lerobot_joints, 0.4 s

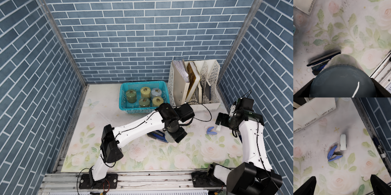R joints -24 66 61 -59 1 1, 244 -414 173, 37 -17 -91, -42 -91 0, 90. L joints -66 118 123 -76 -5 -10, 201 -107 192, 20 -23 -95, -81 -58 -3, 81. Camera -125 29 883, 63 1 -78, -1 -100 -2
{"right_j1.pos": -24.5, "right_j2.pos": 66.1, "right_j3.pos": 60.8, "right_j4.pos": -59.0, "right_j5.pos": 0.7, "right_j6.pos": 0.9, "right_grip.pos": 100, "left_j1.pos": -65.8, "left_j2.pos": 118.5, "left_j3.pos": 122.5, "left_j4.pos": -76.4, "left_j5.pos": -4.9, "left_j6.pos": -10.4, "left_grip.pos": 90}

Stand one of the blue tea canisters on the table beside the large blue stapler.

{"right_j1.pos": -24.5, "right_j2.pos": 66.1, "right_j3.pos": 60.8, "right_j4.pos": -59.0, "right_j5.pos": 0.7, "right_j6.pos": 0.9, "right_grip.pos": 100, "left_j1.pos": -68.8, "left_j2.pos": 121.9, "left_j3.pos": 116.1, "left_j4.pos": -64.8, "left_j5.pos": -1.6, "left_j6.pos": -4.9, "left_grip.pos": 74}
